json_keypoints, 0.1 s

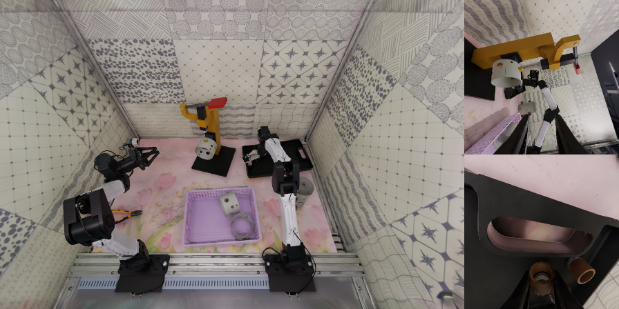R 557 -224 33, 27 12 -96, 87 40 29, 27. L 399 284 280, 56 -82 7, -19 -5 98, 32. Camera -118 -60 895, 63 -1 -78, 0 -100 1
{"right": {"points": [524.4, -237.9, 147.3, 536.2, -233.1, 25.7, 576.9, -214.3, 39.4]}, "left": {"points": [331.6, 383.3, 271.7, 393.9, 283.0, 305.5, 404.0, 285.7, 254.5]}}

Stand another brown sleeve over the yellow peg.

{"right": {"points": [505.2, -226.5, 212.1, 537.9, -194.5, 100.7, 555.5, -189.8, 109.0]}, "left": {"points": [331.6, 383.1, 271.9, 393.8, 282.8, 305.4, 403.9, 285.4, 254.8]}}
